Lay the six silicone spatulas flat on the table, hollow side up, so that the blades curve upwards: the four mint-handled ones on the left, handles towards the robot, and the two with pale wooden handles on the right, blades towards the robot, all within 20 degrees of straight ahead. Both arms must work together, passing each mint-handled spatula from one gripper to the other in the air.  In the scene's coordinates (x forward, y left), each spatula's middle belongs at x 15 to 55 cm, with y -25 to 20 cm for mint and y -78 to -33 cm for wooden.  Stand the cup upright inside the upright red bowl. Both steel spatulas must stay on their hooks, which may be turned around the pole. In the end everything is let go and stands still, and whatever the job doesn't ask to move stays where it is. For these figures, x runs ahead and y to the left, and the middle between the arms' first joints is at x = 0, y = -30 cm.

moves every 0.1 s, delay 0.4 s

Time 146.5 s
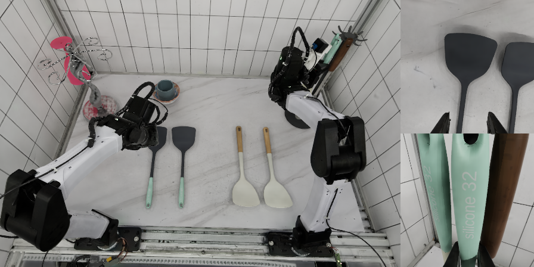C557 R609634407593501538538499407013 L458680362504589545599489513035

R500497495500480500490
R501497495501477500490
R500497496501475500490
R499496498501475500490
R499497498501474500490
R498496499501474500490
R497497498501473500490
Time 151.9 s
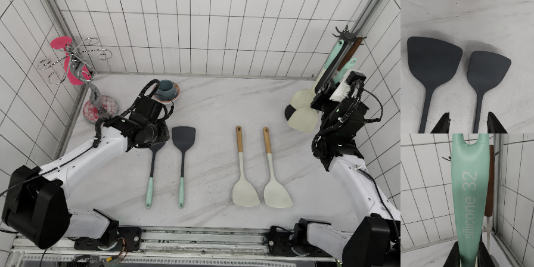C557 R603628382529498596595511472013 L470678366520583552593468516035

R493511496503506517490 L532488514506495481500
R491510497505506519490 L535486516507494479500
R491509499507507521490 L537483518508493477500
R492508500506506518490 L531486515507495481500
R490513502506506519490 L533484516507494479500
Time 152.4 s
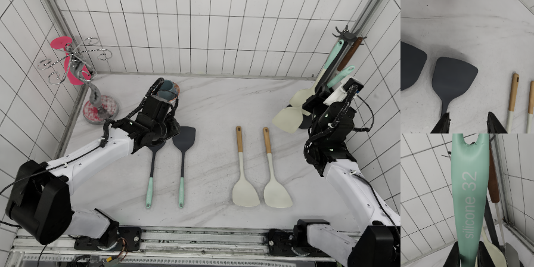C557 R597631380531499595590532471013 L483675370533574558583448520035

R490516503506507521490 L535481518508493477500
R490516502505506517490 L529483515507494480500
R488517503505506519490 L532482516508494479500
R488517503507508521490 L533478519509492477500
R490515503506506517490 L527480517508493481500
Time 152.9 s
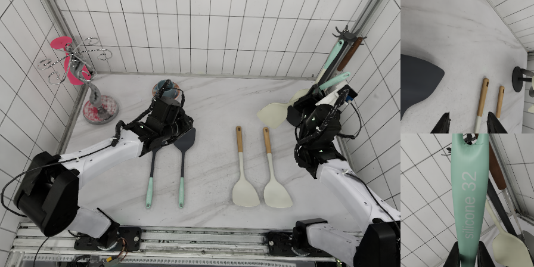C557 R591633380535498594581552471013 L495672374544563564569430521035

R488517503506507518490 L530478517508493479500
R488517503508508520490 L532472520510491476500
R489515503506506517490 L527473518509493479500
R487517504506506519490 L532470519510493477500
R486516503508507521490 L534462522512492474500
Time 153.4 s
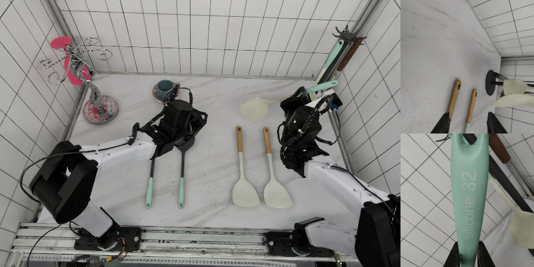C557 R583638382538498592568569473013 L508670378552550569551417521035

R487513503507506517490 L528463520511492478500
R483514504508506518490 L531465518511493476500
R484510504510507521490 L530464519511492475500
R486507504508506518490 L525467517510493478500
R486508504507506517490 L524469514509493478500
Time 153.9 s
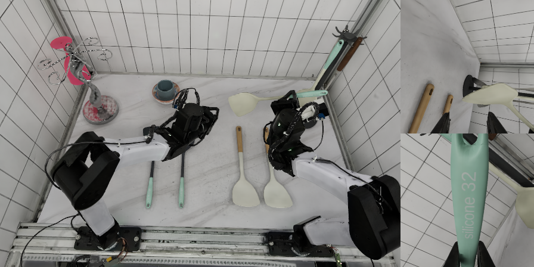C557 R576644383542499591551583477013 L520667383556535575532407520035

R489508503507506516490 L521468513509493479500
R486510503506506515490 L521468515509494479500
R488512503505505513490 L518473512508495482500
R490510502504505512490 L509478508506496487500
R491509502504504511490 L503480505505497490500
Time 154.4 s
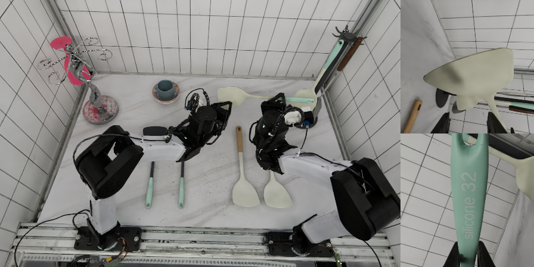C557 R569648385546499589533593484013 L531663387556519581511402515035

R491509502503504509490 L501482503504498492500
R491510502502503508490 L501484502504499494500
R491510502502503507490 L501486502504499495500
R491510502502503507490 L502486502504499495500
R490510502501503506490 L502488502503499496500
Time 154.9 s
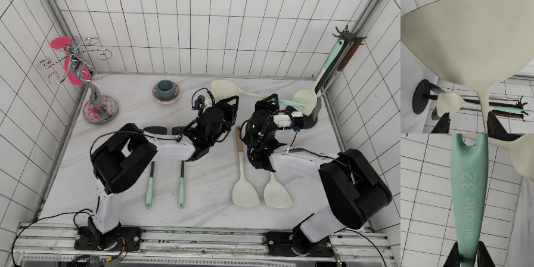C557 R565650386549499587519598490013 L536659390554508584498401511035

R493509502500503504490 L502492501502500497500
R496507502499503503490 L501498500
R498507501
R498508501 L500503500
R498509501497502499490 L500503500
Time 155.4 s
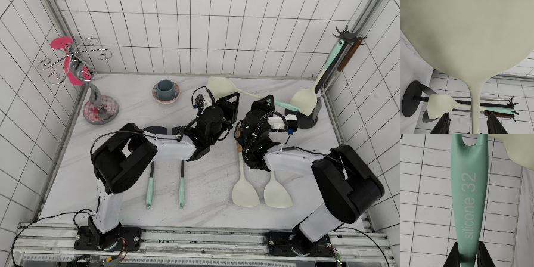C557 R561652386550500587510599494013 L537655391553503585493401508035

R498509502497501498490 L500502500
R498508502497501498490 L500502500
R498506501498500498490 L500502500
R499502500 L500502500
L500502500
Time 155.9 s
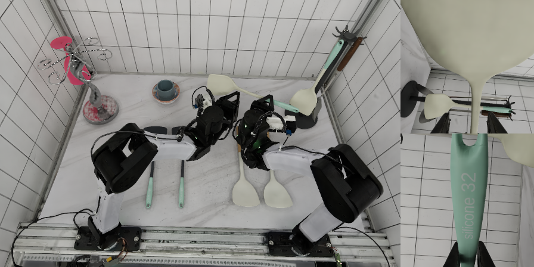C557 R561652386552500586507600496013 L537655391553502585492401507035

L500502500
L499502500
L499502500
L499502500
L499502500
L499502500
hold
L500502500
L500502499
